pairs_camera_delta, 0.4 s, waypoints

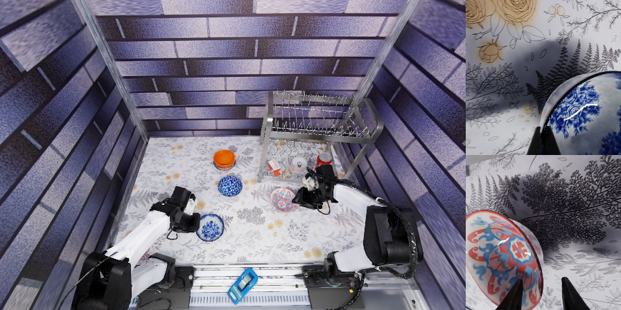R 290 210 895, -41 40 82, 89 38 26, 37. L -151 298 833, 32 49 81, 95 -15 -29, 4. Camera 884, -1 -64 -77

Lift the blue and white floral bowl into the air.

R: position x=-17 y=-24 z=-59 rotation rx=+0.1 ry=+5.4 rz=-3.0 grip=+1 | L: position x=+9 y=-34 z=-32 rotation rx=+0.8 ry=-0.2 rz=-0.2 grip=-4
